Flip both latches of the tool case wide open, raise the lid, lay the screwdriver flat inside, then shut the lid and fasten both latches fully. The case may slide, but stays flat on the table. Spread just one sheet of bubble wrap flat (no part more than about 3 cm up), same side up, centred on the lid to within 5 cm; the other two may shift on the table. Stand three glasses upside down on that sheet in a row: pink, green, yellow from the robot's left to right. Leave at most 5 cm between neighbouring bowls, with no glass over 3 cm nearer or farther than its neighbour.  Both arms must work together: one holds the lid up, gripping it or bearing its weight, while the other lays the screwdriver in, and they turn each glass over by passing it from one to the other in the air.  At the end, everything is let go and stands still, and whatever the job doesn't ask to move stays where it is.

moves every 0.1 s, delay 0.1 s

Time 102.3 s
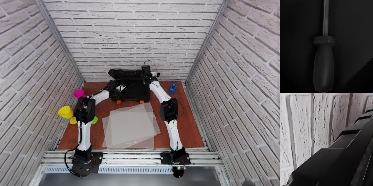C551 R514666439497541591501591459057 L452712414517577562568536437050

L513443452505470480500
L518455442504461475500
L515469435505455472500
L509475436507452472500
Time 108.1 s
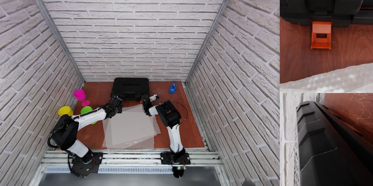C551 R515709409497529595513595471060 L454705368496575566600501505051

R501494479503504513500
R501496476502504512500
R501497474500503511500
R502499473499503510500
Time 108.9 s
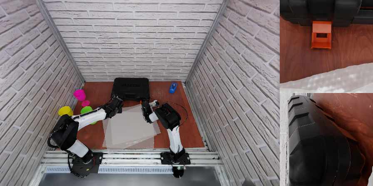C551 R515715396496532595518593470059 L454705368496575566600501505051

R490467487492489478500
R488467485490484470500
R487469485488481467500
R490478480487479465500
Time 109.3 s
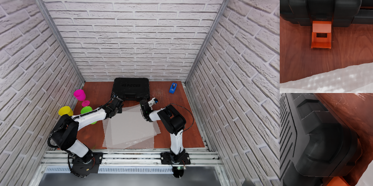C551 R512711391495543590551578465059 L454705368496575566600501505051

R493485475485477464500
R497489470485476465500
R498488469485475466500
R500483469487476470500
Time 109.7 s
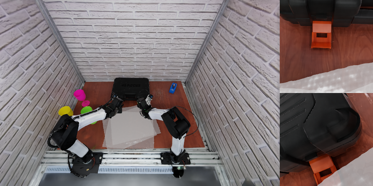C551 R510712384496560580588540475059 L454705368496575566600501505051

R500479471489477474500
R501476474491481481500
R502474478493485486500
R500473486496492494500
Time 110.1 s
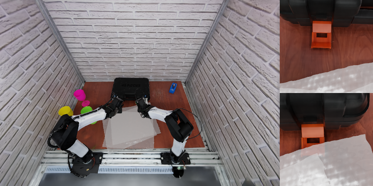C551 R511712374499573568600502499059 L454705368496575566600501505051

R499473492499497501500
R497474497502502506500
R496475500504505510500
R494473503506507512500
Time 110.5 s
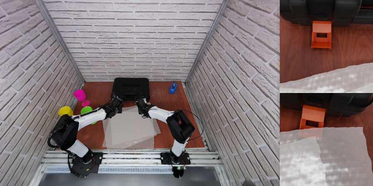C551 R513712370501578563599489512059 L454705368496575566600501505051

R493472504506508513500
R493472505506508514500
R494472506507509514500
R494474506507509513500
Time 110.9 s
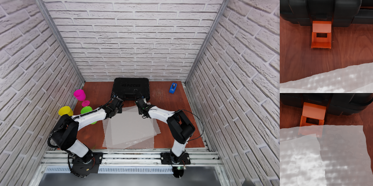C551 R512711370500578563599489512059 L454705368496575566600501505051

R495482505505508511500
R496492504502507508500
R499499502501505506500
R500501501500504504500
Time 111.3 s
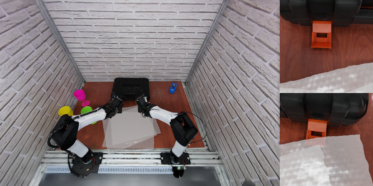C551 R511705371497575566600497508059 L454705368496575566600501505051

R501503500500502502500
R501503499
R501503499
R502504499
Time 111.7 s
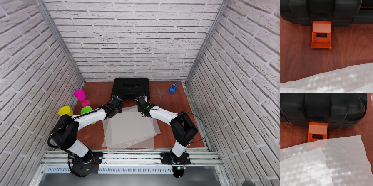C551 R511704372496574567600500505059 L454705368496575566600501505051

R502504498
R502504498
R502504498
R502504498
R502503499
R501502499
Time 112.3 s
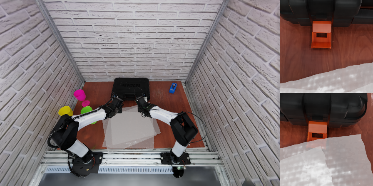C551 R511705371497574567600500505059 L454705368496575566600501505051

hold
hold
hold
R499505506500500499510 L500504507500501500519
R497511512500501499509 L501508513500502500519
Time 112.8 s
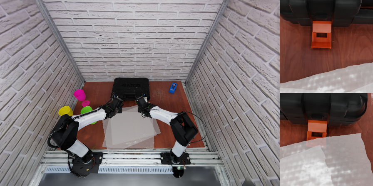C551 R511705371497574567600500505061 L454705368496576565600501505055

R494520523500502499505 L500514525501503499510
R491527533 L500516536502504498500
R490525541502503500500 L501514544504504497500
R489520545504503501500 L504510548506505496500
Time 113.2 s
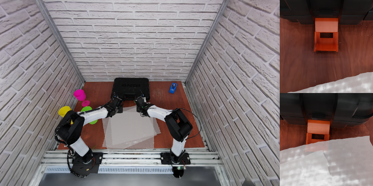C551 R509713376499576565600498504068 L451714373494578562600505504069

R488515543505502502500 L507504551508505495500
R488512542505502502500 L507501552509505495500
R492507535505501502500 L508496547509504495500
R494503530504501501500 L508493541508503495500
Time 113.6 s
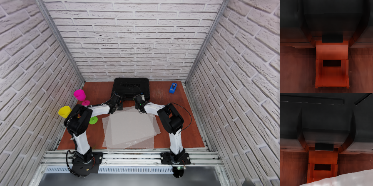C551 R507719387500574567600498502068 L450722384496578563600504502069

R497501524503501501500 L509488534508502496500
R497501523 L508487530507502496500
R498502521 L507487526506502496500
R499504519 L506489525505501496500
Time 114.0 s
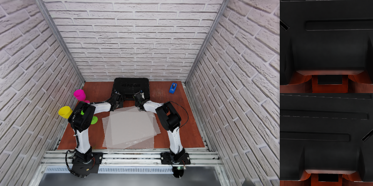C551 R506719394500572570600499501068 L450723392497576565600503500069

R499504518 L506489524505501497500
R500505516 L506489523504501497500
R500505516 L506489522504501497500
R500504519 L505489522503501497500
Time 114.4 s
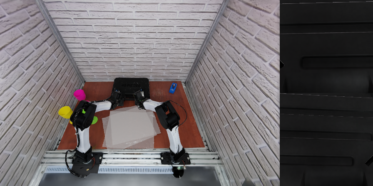C551 R505719397500572569600499501068 L451722397498575566600503500069

R500501522 L504490522503501497500
R501500525503501502500 L504488525504501497500
R501497524504501502500 L504485525506500496500
R501496521505501502500 L504483524507500496500
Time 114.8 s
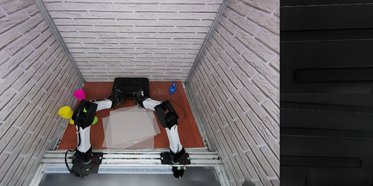C551 R505721399500574567600498502068 L451724398498577564600503500069

R500495519505501502500 L504482522507500496500
R500495518505501502500 L504481521507500496500
R500495518505501502500 L504481521508500496500
R501495518505501502500 L504481521508500496500
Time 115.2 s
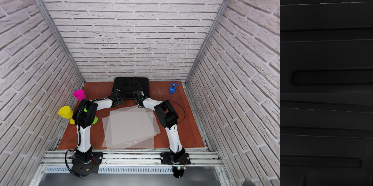C551 R505721399500574567600498502068 L451724399497577563600504500069

R500495518505501502500 L504481521508500496500
R500494517505501502500 L504481521508500496500
R500494516505501502500 L504482519508500496500
R500494512504501502500 L504484516507500496500
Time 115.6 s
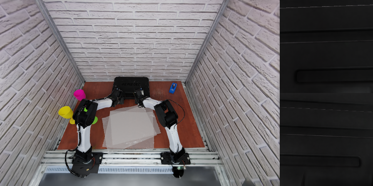C551 R505721401500573568600499502068 L451723401498577564600503500069

R499495509503501501500 L504486512506500497500
R499496507 L504488509506500498500
R500496505 L503490507505500499500
R500497502 L503494504503500499500
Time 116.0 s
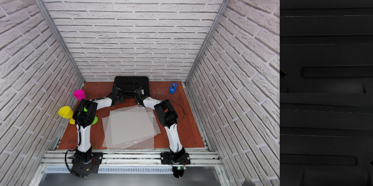C551 R505720404499572569600500502068 L451721403500574567600501500069

R500498501 L502495503
R500498501 L502495502
R499495501505501500500 L502492502506500499500
R498492500508501501500 L503489502509500499500
R499494495513501501500 L503491496514500499500
R498495489517500501500 L503492491518499499500
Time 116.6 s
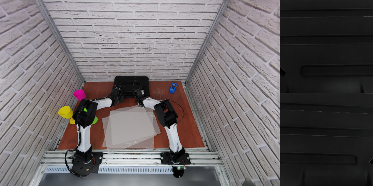C551 R505720404500571570600499501068 L451721404500573568600501500069

R499497486517500501500 L501497488519499499500
R499497484516500500500 L499502484516499500500
R494497484515499500500 L499508482512499501500
R494500484513499500500 L499514481509500502500
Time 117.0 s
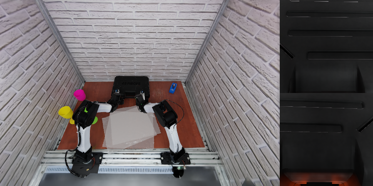C551 R507724402500558582600500500068 L451720404501556583600498501069

R496502485509499500500 L499519480504500503500
R498507485505499499500 L498526478499500504500
R499511484 L497532478494500505500
R498515483497498496500 L497534478491501505500
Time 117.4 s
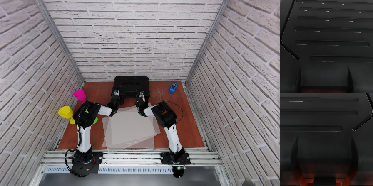C551 R506721402499546589600503500068 L452716404501543590600495501069

R498518482494498496500 L496534478489501506500
R499521481493498495500 L496536477488501506500
R500522481492498495500 L496538476487501506500
R500522481492498495500 L496539476486501506500
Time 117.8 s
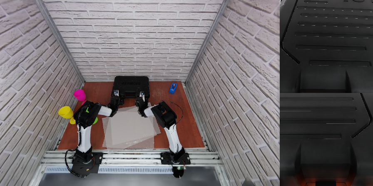C551 R506720402499543590600504500068 L452716404501540592600495501069

R500519483493499496500 L497534480487501506500
R501514489495499497500 L497525485490500504500
R502508494497500498500 L497517490493500503500
R502503498 L497511494495499502500
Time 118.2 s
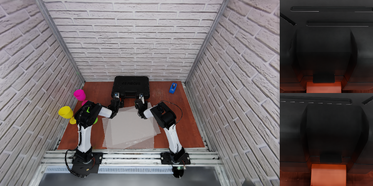C551 R505725398498548588600500502068 L452723399501547588600499500069

L498506497497499501500
L500502499
hold
L501499501
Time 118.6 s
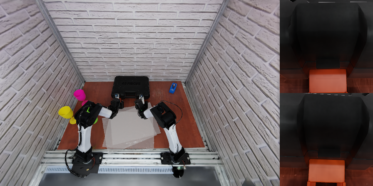C551 R506725398499549587600499502068 L451725398499551586600501500069

L501499501
L501498501
L501498501
L501498501
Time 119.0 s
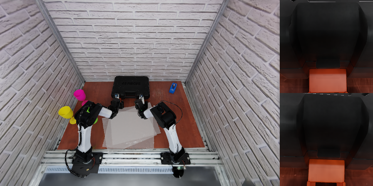C551 R506725398499549587600499502068 L451725398499551586600500501069

L501499501
L501498501
L501498501
L500499501
L500498502
L500499501
L501499501
R500499501500500501465 L500498501500501500465
R500499501500500501465 L500498501500501500465
R500499501500500500481 L500498501501501500482
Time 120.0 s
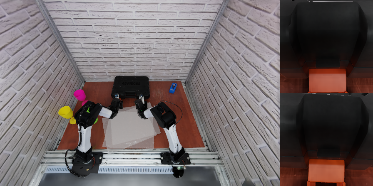C551 R507725398500549587600498501046 L451725398499551586600500501046

R495499500500498502494 L499499501501500500495
R496499500500498501494 L499499501501500500494
R496499500500498501494 L499499501501500500494
R496499501500499501504 L499499501501500500504
R497499501 L499499501
R497499500
R497500500 L499500500500500500500
R497500499496499501500 L499500499497500500500
R498501498493499501500 L499501498494500500500
R498501496488499501500 L498501496488500501500
R498502494483499501500 L498502495483500501500
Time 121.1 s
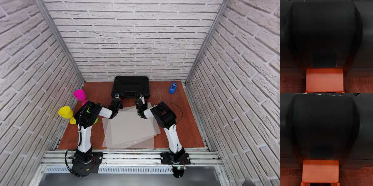C551 R507725398501550587600498500040 L451725398500551586600500500040

R499502493479499501500 L498502493478500501500
R499502492476499501500 L498502492475500501500
R499502491474499500500 L498502491473501501500
R499503491473499500500 L499502490473501500500
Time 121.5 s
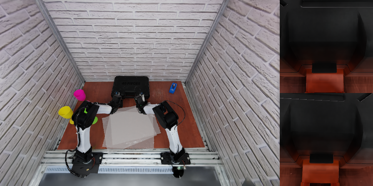C551 R507724397502565576600498500040 L451724397499566575600501501040

R500503491473499500500 L500503490473501500500
R500503490474499500500 L500503489473501500500
R500504490474499500500 L499503490473501500500
R500504490474499500500 L498503490473501500500
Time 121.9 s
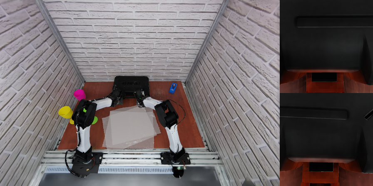C551 R507723397502581559600498500040 L451723397499582557600501501040

R500503492475500500500 L499502492475500500500
R500501494476500500500 L500500493477500499500
R498498498483500501500 L500497498483500499500
R497495501489500502500 L500494502490500499500
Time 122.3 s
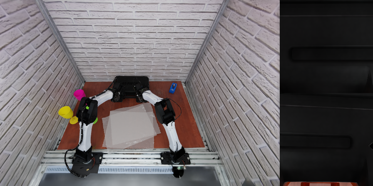C551 R507721397502592539600498501040 L451721397499593537600501501040

R497496502495500502500 L501495502495500499500
R497496501497500502500 L500496502
R497497501 L500496502
R497497501 L500496502
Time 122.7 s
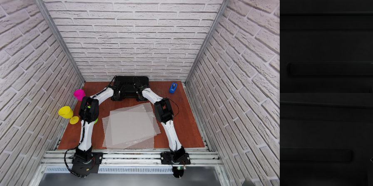C551 R507721397502595532600498501040 L451721397498595530600501500040

R497497501 L500496502
R497497501 L500496502
R497497501 L500496502
R497497501 L501496501
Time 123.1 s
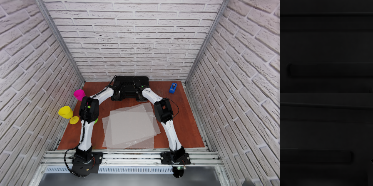C551 R507721397502595532600498501040 L451721397498595530600501500040

R497497501 L501496501
R497497501 L501497501
R497497501 L501497501
R497498501 L501497501
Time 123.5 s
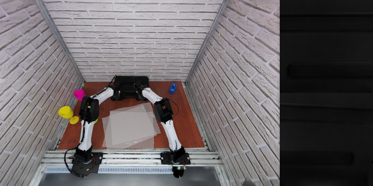C551 R507721397501595531600498501040 L451721397498595530600501500040

R497498501 L501497501
R497497501 L501496502
R497498501 L501497502
R497498501 L501497502
R497498501 L500497502
R497498501 L500497502
R497498501 L501497501
R498498501 L501497501
R498498501 L501497502
R498498501 L500497502
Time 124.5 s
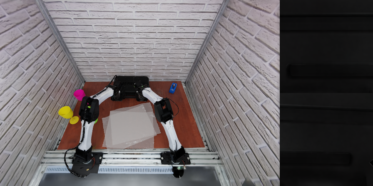C551 R507721397501595531600499501040 L451721397499595530600501500040

R498498501 L500497502
R497496503502500500516 L501496503501500499517
R497495504503500500516 L501494504502500499517
R498491505508500500511 L501492503506499499511
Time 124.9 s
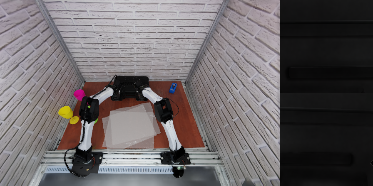C551 R506720398498595531600502499050 L452719399500595532600500500051

R502491503511499497500 L497498494506499501500
R502488499519499496500 L495498486512499502500
R502485496525499495500 L493496483518498502500
R502485491528500494500 L495497480522498503500
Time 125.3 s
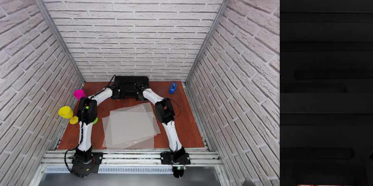C551 R505719398496592540600506498055 L452716400503591542600497500056

R503487489529500494500 L499497483524498502500
R504491490529500494500 L499500487526498502500
R505494489529501493500 L497503488526497502500
R508498492529502492500 L495505490526497502500
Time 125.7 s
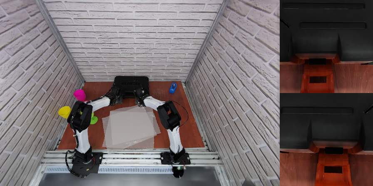C551 R502716392492579560600509502055 L452715393503579561600497499056

R521502496530506489500 L496504491527497502500
R530504499529508488500 L495503491527498503500
R532504498528509488500 L495503489526498503500
R530503498524509488500 L495505490522498503500
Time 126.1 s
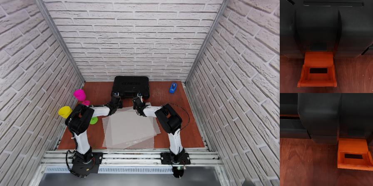C551 R498719388488562577599511507055 L452718390502562578600497500056

R529507498520509488500 L494509491518498503500
R530512499513509487500 L494515492510498503500
R532522497506509486500 L492523490503499505500
R534526495501509484500 L492522489499499505500
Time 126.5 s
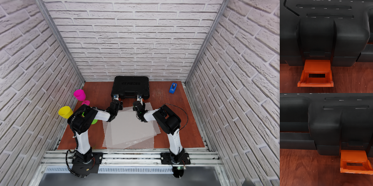C551 R497715388486545588599513509055 L453716391502546589600495500056

R534526493499509484500 L492522487497499506500
R535527492498509483500 L491525485496499506500
R535529492497509483500 L491527484494499507500
R535531491496509483500 L491529483494499507500
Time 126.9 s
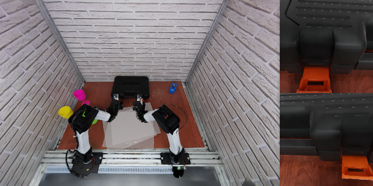C551 R497714389485541590598515509055 L453715392503542591600494500056

R535531491495509482500 L491529483493499507500
R532527492496509484500 L492526485494500506500
R526515496498508488500 L495514492496500504500
R519505500500507493500 L497505497
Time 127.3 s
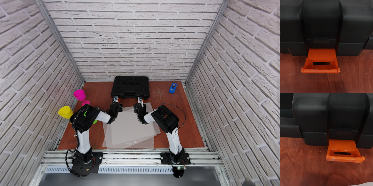C551 R502721387492546589600505507055 L451721388500547588600499500056

R513500502501505496500
R507499501501503498500
R504500501
R502501500
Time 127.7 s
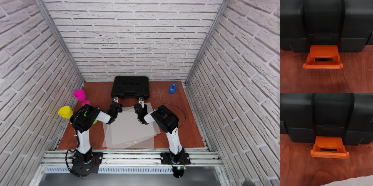C551 R505722387498545589600499502055 L451721388500547588600500500056

hold
hold
hold
R499500500499500501460 L500501499500500500460
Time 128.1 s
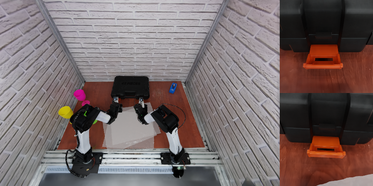C551 R506722387499545589600499502055 L451722388500547588600500500056

R499500500499500501460 L500500499500500500460
R499501502499500501472 L500501501500500500473
R498501504500500501492 L500503502499500500493
R498502510 L500504509
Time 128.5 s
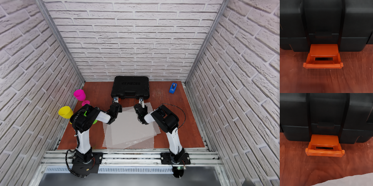C551 R506722387500546589600498502011 L451722387500547588600500500012

R496503516500499501500 L500505515
R495497523 L501502522
R493492525502498502500 L502497525
R492486520502497502500 L501488523503501499500
